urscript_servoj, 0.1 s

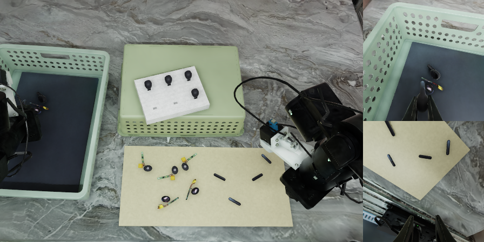R joints 23 67 51 -74 1 -14, 156 -241 118, 0 0 -100, 60 -80 0, 30. L joints -5 79 22 17 -9 -10, 341 301 63, 77 9 -63, 14 -99 4, 14. Camera 4 9 712, 43 -6 -90, -3 -100 6
servoj([0.3934, 1.1690, 0.8861, -1.2859, 0.0142, -0.2506]) # right
rq_move(174) # right
servoj([-0.0843, 1.3718, 0.3898, 0.3029, -0.1553, -0.1765]) # left
rq_move(218) # left

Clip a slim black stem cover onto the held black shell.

servoj([-0.0763, 1.3936, 0.3450, 0.2482, -0.1709, -0.1775]) # left
rq_move(255) # left
